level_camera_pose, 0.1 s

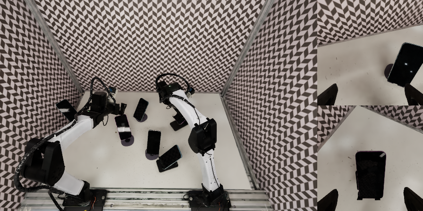R 154 666 530, 57 75 34, 51 1 -86, 97. L -237 674 557, 25 56 79, 95 -1 -30, 95. Camera 869, 1 78 63, 100 -1 0
R539667383557575534551501414097 L441668389525556579595499470095

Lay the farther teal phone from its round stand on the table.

R539667383557575535551501414098 L453673389539555574589500454096
